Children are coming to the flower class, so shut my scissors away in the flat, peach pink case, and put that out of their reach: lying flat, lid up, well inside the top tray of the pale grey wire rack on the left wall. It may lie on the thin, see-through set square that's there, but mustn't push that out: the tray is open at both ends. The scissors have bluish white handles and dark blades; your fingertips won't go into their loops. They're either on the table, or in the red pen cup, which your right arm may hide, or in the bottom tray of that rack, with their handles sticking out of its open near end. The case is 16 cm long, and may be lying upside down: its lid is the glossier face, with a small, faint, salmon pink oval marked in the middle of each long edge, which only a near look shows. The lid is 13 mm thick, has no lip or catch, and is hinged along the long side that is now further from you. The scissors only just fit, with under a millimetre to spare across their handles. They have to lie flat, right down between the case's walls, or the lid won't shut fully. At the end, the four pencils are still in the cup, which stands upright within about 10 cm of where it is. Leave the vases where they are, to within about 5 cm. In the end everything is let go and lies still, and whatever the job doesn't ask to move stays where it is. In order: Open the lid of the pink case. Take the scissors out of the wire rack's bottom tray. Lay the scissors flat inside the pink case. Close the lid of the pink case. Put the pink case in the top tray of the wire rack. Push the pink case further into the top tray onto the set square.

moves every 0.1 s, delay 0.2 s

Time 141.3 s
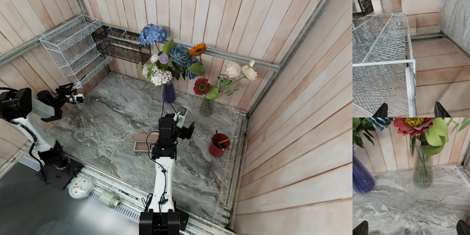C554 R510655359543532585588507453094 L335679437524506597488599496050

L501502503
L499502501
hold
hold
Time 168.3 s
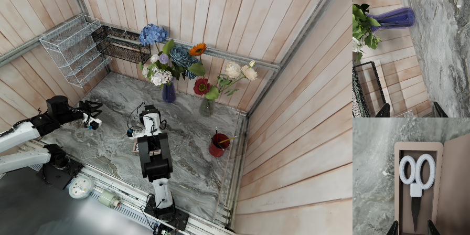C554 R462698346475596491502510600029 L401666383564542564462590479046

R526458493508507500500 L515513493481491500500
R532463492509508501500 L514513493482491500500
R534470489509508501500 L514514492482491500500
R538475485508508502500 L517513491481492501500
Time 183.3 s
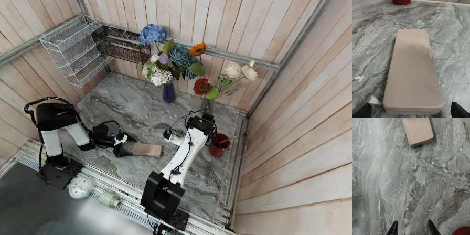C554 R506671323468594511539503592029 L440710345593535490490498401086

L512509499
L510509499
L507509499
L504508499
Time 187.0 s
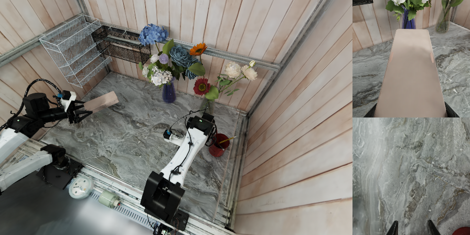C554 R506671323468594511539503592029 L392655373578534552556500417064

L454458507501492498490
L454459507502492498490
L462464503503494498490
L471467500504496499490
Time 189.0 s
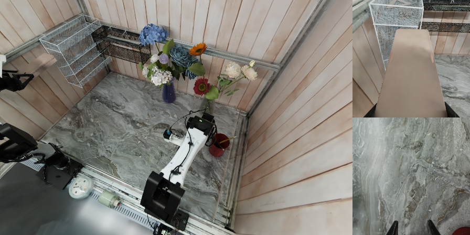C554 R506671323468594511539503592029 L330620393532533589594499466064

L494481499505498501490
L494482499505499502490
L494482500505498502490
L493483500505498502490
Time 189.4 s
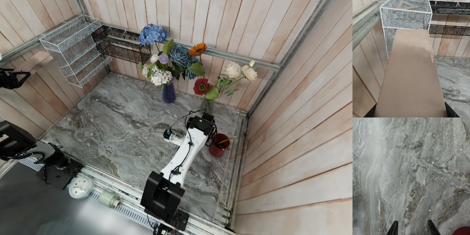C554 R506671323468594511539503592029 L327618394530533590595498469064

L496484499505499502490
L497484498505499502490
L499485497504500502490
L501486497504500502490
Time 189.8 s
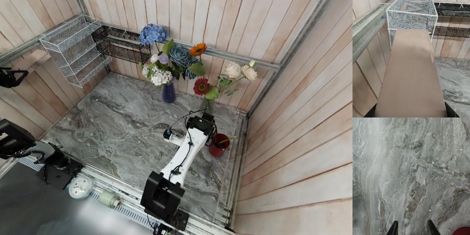C554 R506671323468594511539503592029 L325617395528532590596498471064

L501487496504500502490
L502489496504500502490
L502489496504501502490
L504489497504501502490
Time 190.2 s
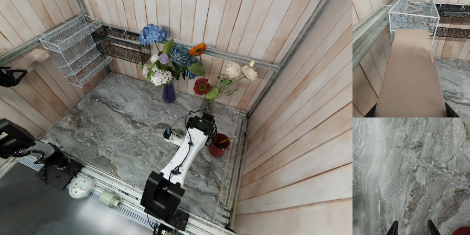C554 R506671323468594511539503592029 L324616395528532591596498472064

L505491497503502502490
L505494498502502501490
L504496499
L502500500
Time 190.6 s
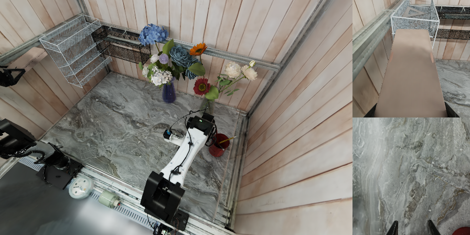C554 R506671323468594511539503592029 L324614395527530592596501472064

L501502500
L501502500
L500502500
L500502500
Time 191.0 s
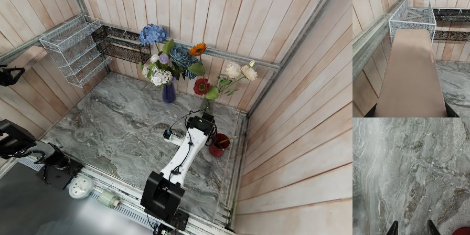C554 R506671323468594511539503592029 L325613395528529592596501471064

L500502500
L500502500
hold
hold
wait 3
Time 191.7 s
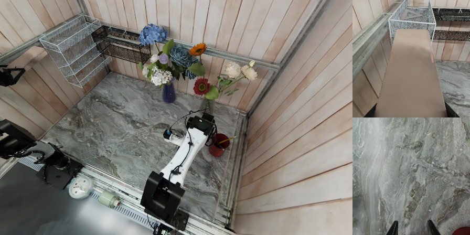C554 R506671323468594511539503592029 L325613395528529591596501471064

L504502510
L509504520500499499490
L509504527
L505504528500495499490
L498500527501493500490
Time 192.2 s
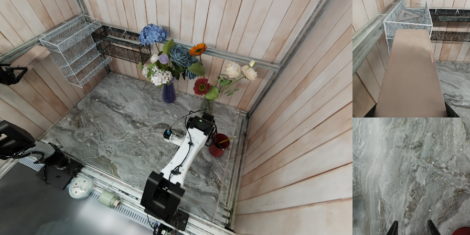C554 R506671323468594511539503592029 L328613397531529590595500468064

L496499527501493501490
L497500534501494501490
L498501542500494500490
L500500549500494501490
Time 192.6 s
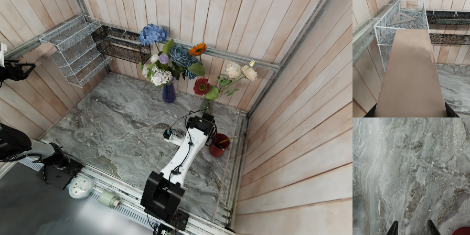C554 R506671323468594511539503592029 L332613404531529590595499467064

L504496561502495501490
L503498564504497502490
L505500578506500501490
L502503560503496499490
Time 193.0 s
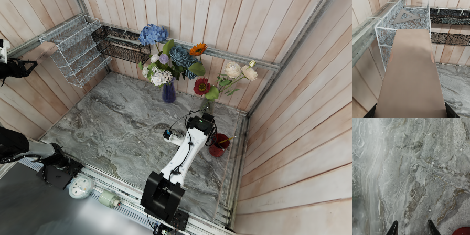C554 R506671323468594511539503592029 L335611409527532591596500471064

L501486535506494502490
L501486532504493501490
L498488533504493501490
L498489534504494502490
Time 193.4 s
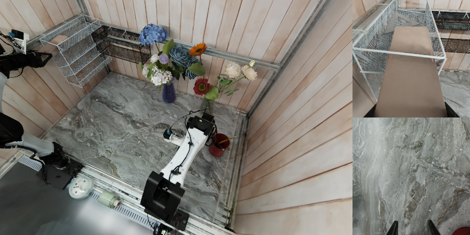C554 R506671323468594511539503592029 L339616427532533589594498467064

L497490529504494502490
L496491524505494502490
L496490520505494502490
L497491519505495501490
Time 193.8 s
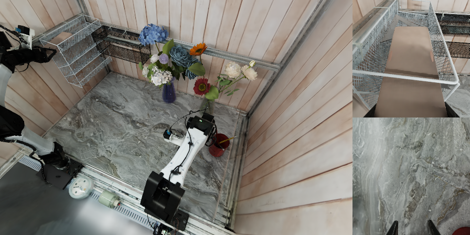C554 R506671323468594511539503592029 L340615435531534589595498468064

L497490519505495501490
L496491518505495501490
L496494516505495501490
L496496515504495501490
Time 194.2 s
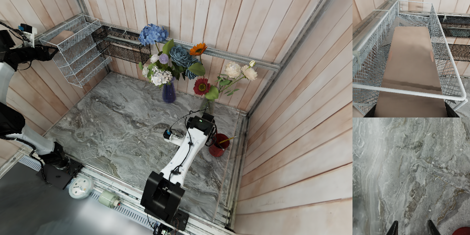C554 R506671323468594511539503592029 L341615439530533589595498469064

L495498513504495501490
L495498512504496501490
L494498510504496501490
L495498510503496501490
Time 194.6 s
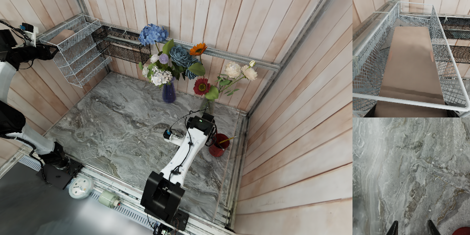C554 R506671323468594511539503592029 L342615441530532590595498469064

L495498509503496501490
L495498509503496501490
L495498509503496501490
L495498508503496501490
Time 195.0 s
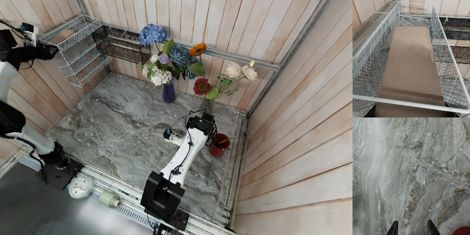C554 R506671323468594511539503592029 L342615441530532590595498469064

L496499505502497501490
L498500503
hold
hold
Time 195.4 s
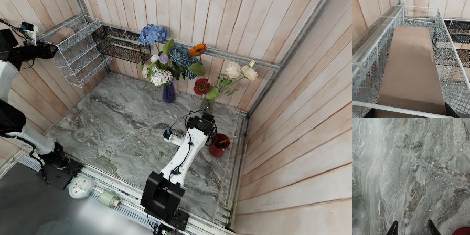C554 R506671323468594511539503592029 L340614443526530592596500472064

L500502500
hold
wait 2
L500500499500500500514
L500500499500500500513
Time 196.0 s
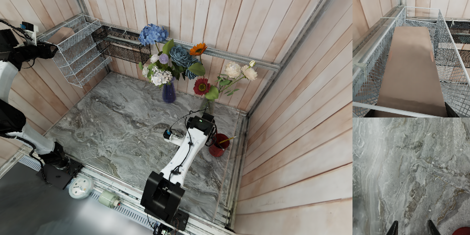C554 R506671323468594511539503592029 L340615443526530592596501473064

L497499489500500500510
L494502478499500499500
L493503473506501496500
L492497470514502494500
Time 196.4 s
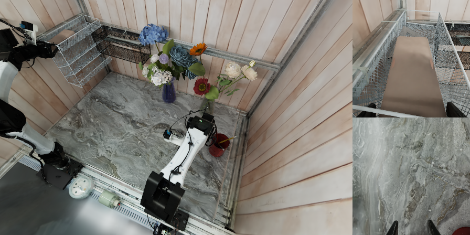C554 R506671323468594511539503592029 L340613444525528593596502473076

L494491473521502493500
L496485479526503492500
L499480487527505516460
L500478491528506540460
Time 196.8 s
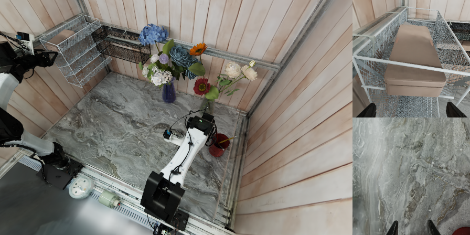C554 R506671323468594511539503592029 L337620436527519595596498473076

L501476494528505560460
L500484494527503571463
L499493494525501575473
L499497494524500577495
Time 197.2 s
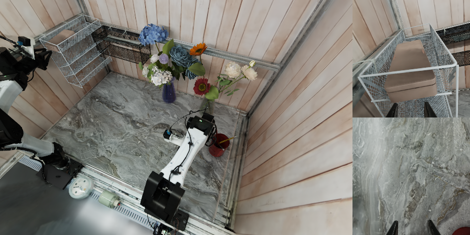C554 R506671323468594511539503592029 L337615435529503596589536472016

L498499494523499578500
L498501494523499578500
L501501505516499557500
L504502515510499536500
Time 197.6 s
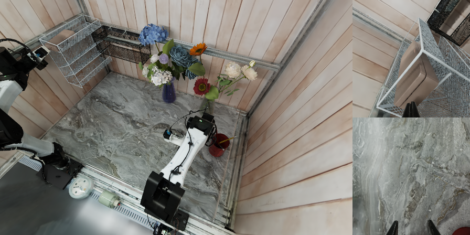C554 R506671323468594511539503592029 L337614435529501596540591487000

L505502521504499518500
L505502525501499509500
L503501523499498504500
L503499520499498502500
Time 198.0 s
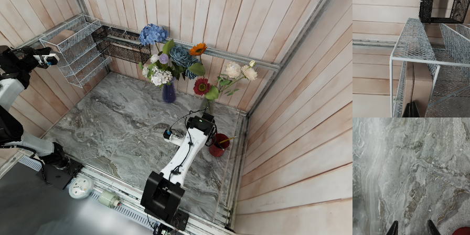C554 R506671323468594511539503592029 L339613438530500595505600498000

L503500520499498501500
L503501520
L503502521498498500500
L502502521498497500500
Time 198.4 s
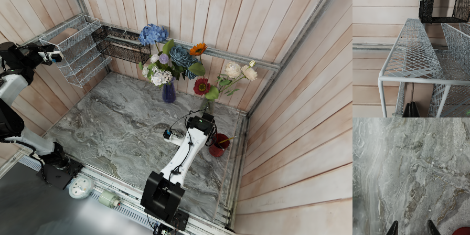C554 R506671323468594511539503592029 L341613444531500595501600500000

L501502515498497500500
L499502509498498500500
L493502490498498500500
L488500474
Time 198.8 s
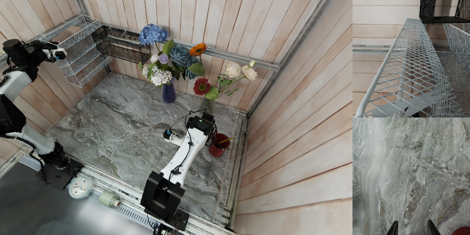C554 R506671323468594511539503592029 L342613450530500595501600500000

L488501471
L487496462
L490495462
L491501463497500500500
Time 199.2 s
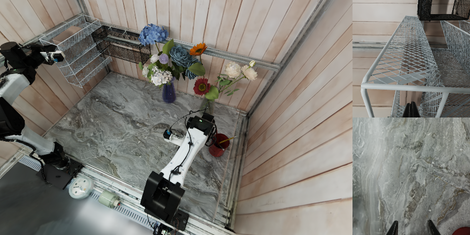C554 R506671323468594511539503592029 L340614445529500596501600500000

L494505475496501500500
L495508479495501499500
L495511482494501499500
L494513481494500498500
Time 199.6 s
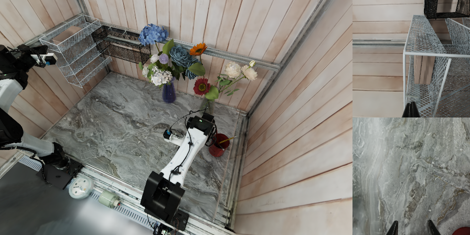C554 R506671323468594511539503592029 L337610435528497596499600504000

L496509482494500498500
L497508484495500498500
L497508486495500498500
L496511486494500498500
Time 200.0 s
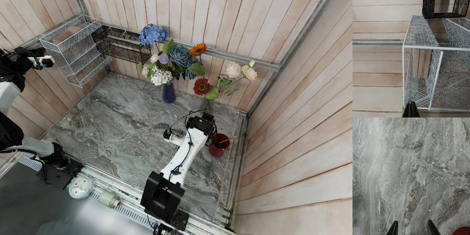C554 R506671323468594511539503592029 L336610431529497596499600503000

L496511487494500498500
L496510487494500498500
L497510490495500498500
L498510492495500498500
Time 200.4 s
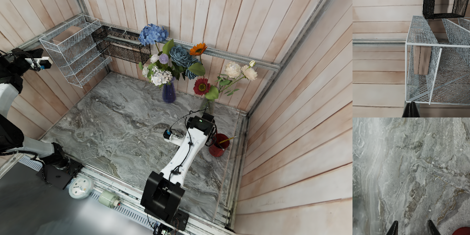C554 R506671323468594511539503592029 L335610428529497596499600503000

L499511494495500498500
L499509495495500498500
L498509495495499498500
L498508495495499498500
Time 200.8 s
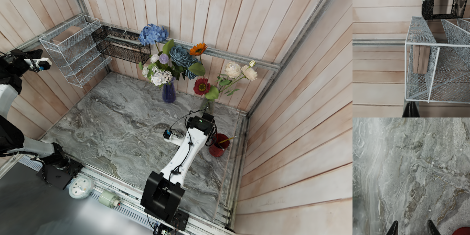C554 R506671323468594511539503592029 L335610427529498596499600503000

L498508496496499498500
L499506498496500499500
L500505500
L500503500
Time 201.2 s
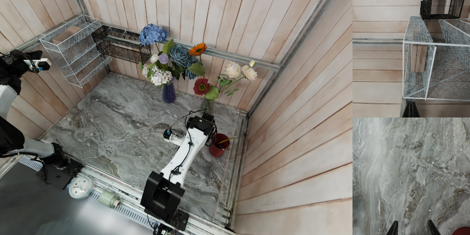C554 R506671323468594511539503592029 L335611426529499596500600501000

hold
L500497501
L500496501
L500496501
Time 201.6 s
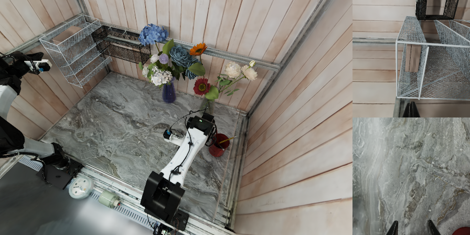C554 R506671323468594511539503592029 L335613426529503596501600497000

L500496501
L500496501
L500497501
L500498501
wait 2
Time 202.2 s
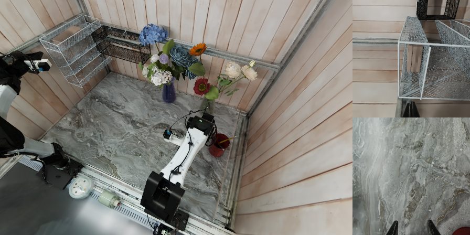C554 R506671323468594511539503592029 L335613426529502596501600497000

L500500501501500500540
L500500501501500500540
L500500501501500500536
L499501501500500500511
L499501501500500499505
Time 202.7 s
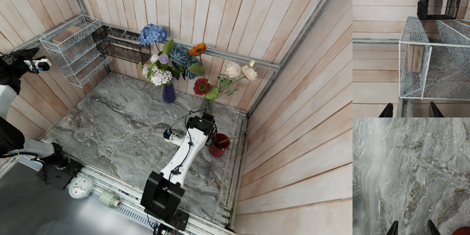C554 R506671323468594511539503592029 L335612426529502596501600498039

L500502500
hold
hold
L500502500
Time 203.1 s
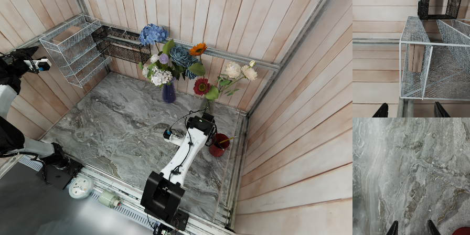C554 R506671323468594511539503592029 L335612426529501596500600499050

L500503500
L500503499
L500503500
L500503500
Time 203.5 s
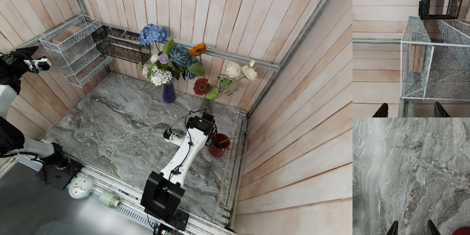C554 R506671323468594511539503592029 L335612426529501596501600499050

hold
hold
hold
hold
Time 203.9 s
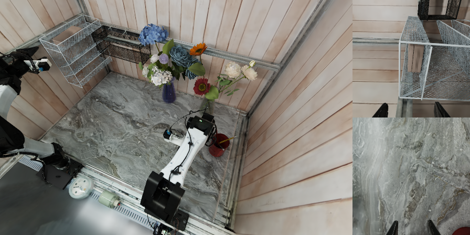C554 R506671323468594511539503592029 L335612426529501596501600498050

hold
hold
hold
hold
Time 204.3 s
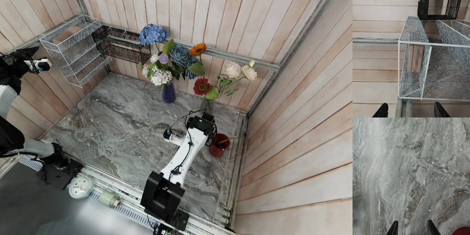C554 R506671323468594511539503592029 L335613426529501596501600498050

hold
hold
hold
hold
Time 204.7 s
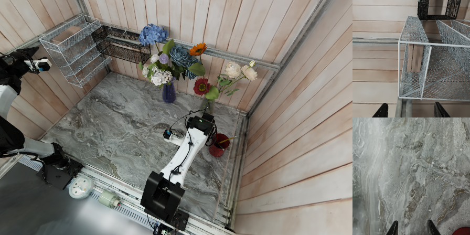C554 R506671323468594511539503592029 L335613426529501596501600498050

hold
hold
hold
hold
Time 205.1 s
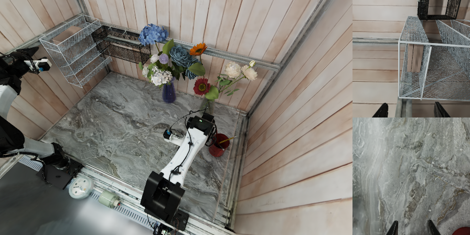C554 R506671323468594511539503592029 L335613426529501596501600498050

done
